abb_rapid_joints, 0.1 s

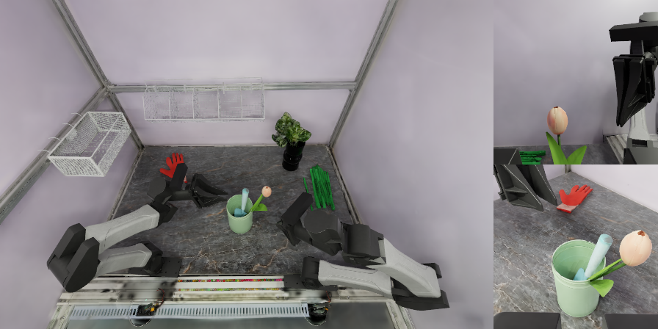R joints 76 32 60 -59 22 12, 93 -161 254, 56 69 -47, 78 -63 1, 4. L joints -30 62 27 57 58 -19, 178 30 267, 2 -98 20, -100 -1 1, 22. Camera -180 -79 875, 64 5 -77, 7 -100 -1
T_ROB_R: MoveAbsJ [76.0,31.5,60.3,-59.2,21.8,11.9], vmax, fine, tool0;
T_ROB_R: g_MoveTo 4.0;
T_ROB_L: MoveAbsJ [-29.7,62.2,27.1,56.7,57.6,-18.9], vmax, fine, tool0;
T_ROB_L: g_MoveTo 21.9;

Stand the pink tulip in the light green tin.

T_ROB_R: g_MoveTo 4.3;
T_ROB_L: MoveAbsJ [-29.5,61.8,26.8,56.5,57.2,-18.8], vmax, fine, tool0;
T_ROB_L: g_MoveTo 22.0;
